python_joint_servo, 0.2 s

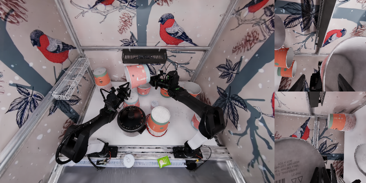R joints 24 94 77 11 -38 81, 413 -12 344, 47 88 -7, 5 -11 -99, 4. L joints -23 72 37 42 8 -100, 368 123 312, 85 -50 14, -5 19 98, 50. Camera -152 55 849, 66 1 -75, 1 -100 0
right.servo_j([0.419, 1.639, 1.345, 0.185, -0.658, 1.408])
right.gripper.move(0.004)
left.servo_j([-0.397, 1.249, 0.646, 0.741, 0.138, -1.737])
left.gripper.move(0.050)

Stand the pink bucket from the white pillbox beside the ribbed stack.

right.servo_j([0.419, 1.639, 1.345, 0.185, -0.658, 1.407])
right.gripper.move(0.000)
left.servo_j([-0.403, 1.260, 0.666, 0.753, 0.143, -1.729])
